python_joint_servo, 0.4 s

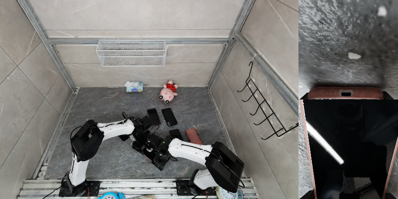R joints 52 82 41 -47 0 0, 135 -133 24, 3 4 -100, 79 -62 -1, 72. L joints -50 118 82 -48 22 -104, 209 -40 19, -24 -29 -93, 80 -61 -1, 75. Camera -117 -57 888, 64 -1 -77, -1 -100 0
right.servo_j([0.916, 1.425, 0.713, -0.814, 0.001, -0.001])
right.gripper.move(0.072)
left.servo_j([-0.877, 2.065, 1.424, -0.842, 0.383, -1.810])
left.gripper.move(0.075)

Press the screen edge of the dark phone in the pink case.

right.servo_j([0.917, 1.476, 0.646, -0.758, 0.037, 0.007])
left.servo_j([-0.877, 2.058, 1.436, -0.861, 0.384, -1.811])
left.gripper.move(0.073)
